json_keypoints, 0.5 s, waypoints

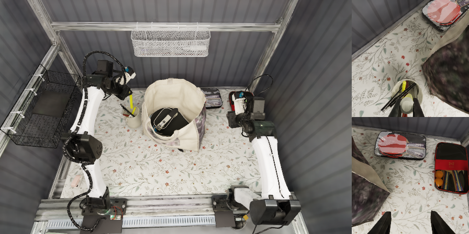R 322 -303 283, 72 6 -69, 13 -99 5, 49. L 482 192 275, 49 -39 -78, -66 -75 -3, 11. Camera -161 -16 970, 57 -3 -82, -3 -100 1
{"right": {"points": [234.7, -310.6, 365.7, 317.1, -268.9, 281.7, 326.1, -337.1, 284.9]}, "left": {"points": [424.0, 239.3, 368.4, 472.0, 180.4, 274.2, 492.7, 203.9, 275.2]}}

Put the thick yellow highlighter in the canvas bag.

{"right": {"points": [235.5, -327.7, 341.8, 327.2, -295.9, 263.1, 325.5, -365.6, 263.9]}, "left": {"points": [426.3, 239.0, 366.9, 477.5, 184.6, 272.5, 490.7, 199.6, 273.2]}}
